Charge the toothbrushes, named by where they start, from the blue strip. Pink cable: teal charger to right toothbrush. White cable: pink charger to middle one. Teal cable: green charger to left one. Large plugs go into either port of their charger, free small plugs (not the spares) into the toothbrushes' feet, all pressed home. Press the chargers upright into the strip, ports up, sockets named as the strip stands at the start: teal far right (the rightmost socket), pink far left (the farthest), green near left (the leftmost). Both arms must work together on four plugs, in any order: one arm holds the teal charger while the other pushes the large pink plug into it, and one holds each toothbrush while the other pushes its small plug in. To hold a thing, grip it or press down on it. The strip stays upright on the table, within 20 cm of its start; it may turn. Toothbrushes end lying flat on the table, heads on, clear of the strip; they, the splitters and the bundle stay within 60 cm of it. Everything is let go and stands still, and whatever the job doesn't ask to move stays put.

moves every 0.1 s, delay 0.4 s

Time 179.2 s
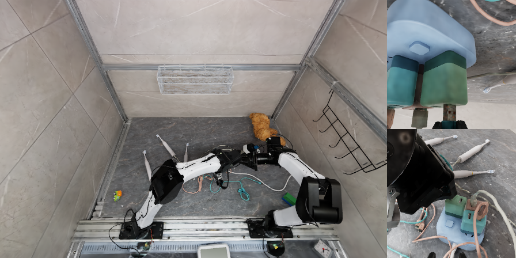C549 R558682354409538519521500598019 L525698361484578560404501473013

hold
L500500502
L499501502
L499503502
L500505501
L500506500
L500506500
L500507500
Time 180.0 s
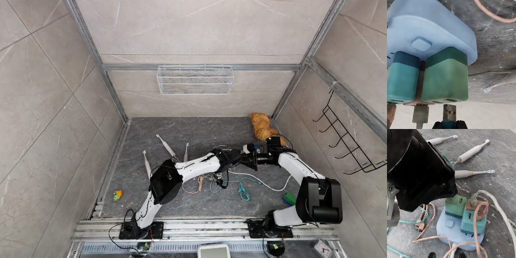C549 R558682354409538519521500598019 L525697361485578561404502473013

L500507500
L500506500
L500504500
L500504500
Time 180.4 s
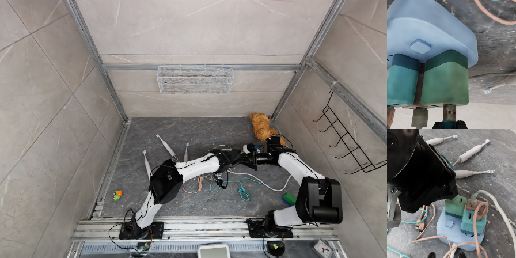C549 R558682354409538519521500598018 L525698361485578561404502473013

L500504500
L500504500
L500504500
L500503500
